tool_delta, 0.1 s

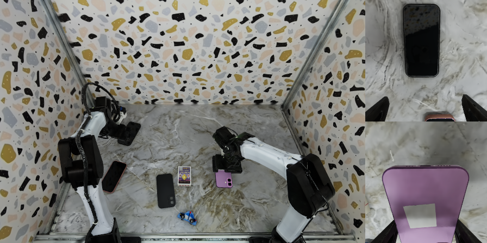R 190 815 420, -6 100 8, 100 6 -1, 71. L -294 793 592, 11 94 31, 96 -2 -28, 91. Camera 889, 1 76 65, 100 -1 0

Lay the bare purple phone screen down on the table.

R478519521492489498484 L501500501500500500501
